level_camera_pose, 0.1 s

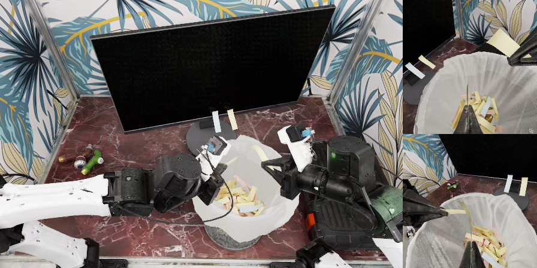R 149 539 360, -71 41 57, 69 24 68, 0. L 50 560 368, 69 38 62, 66 3 -75, 0. Camera 867, 0 76 65, 100 0 0
R537635340429541557569524568000 L513640342569538562566503425000

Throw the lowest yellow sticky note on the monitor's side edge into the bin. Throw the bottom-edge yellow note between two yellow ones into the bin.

R538635340430541559570524567000 L513638342569536563567501426000
